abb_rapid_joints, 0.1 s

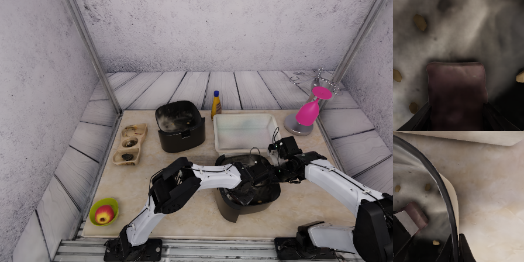R joints 14 70 42 -43 -3 6, 247 -233 94, 31 13 -94, 16 -98 -9, 4. L joints -66 126 91 -44 -7 -18, 208 -107 22, 20 -14 -97, -73 -68 -5, 53. Camera -176 53 880, 65 2 -76, 0 -100 -3
T_ROB_R: MoveAbsJ [14.3,70.3,42.4,-43.0,-2.9,6.2], vmax, fine, tool0;
T_ROB_R: g_MoveTo 3.5;
T_ROB_L: MoveAbsJ [-65.9,125.6,91.0,-43.7,-6.7,-18.2], vmax, fine, tool0;
T_ROB_L: g_MoveTo 52.8;

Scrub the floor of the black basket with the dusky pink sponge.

T_ROB_R: MoveAbsJ [14.3,69.9,42.1,-42.9,-3.0,6.5], vmax, fine, tool0;
T_ROB_R: g_MoveTo 0.0;
T_ROB_L: MoveAbsJ [-63.0,125.8,90.9,-42.8,-8.3,-15.0], vmax, fine, tool0;
T_ROB_L: g_MoveTo 12.5;
